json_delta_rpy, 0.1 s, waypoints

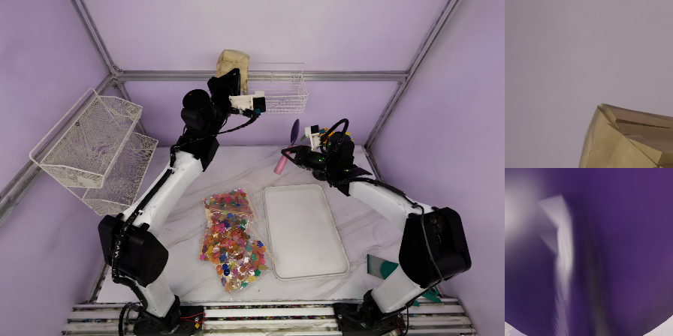R 455 -71 258, 54 81 -22, 39 -48 -79, 21. L 509 93 513, 87 -38 32, 32 -8 -95, 9. Camera -54 58 795, 64 -1 -77, -1 -100 1

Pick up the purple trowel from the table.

{"right": {"position": {"x": -0.2, "y": -0.1, "z": 0.3}, "rotation": {"roll": 0.0, "pitch": 0.3, "yaw": 0.2}, "grip": 0.00}, "left": {"position": {"x": 19.6, "y": -31.7, "z": 1.4}, "rotation": {"roll": 3.4, "pitch": -3.0, "yaw": 0.5}, "grip": 0.00}}
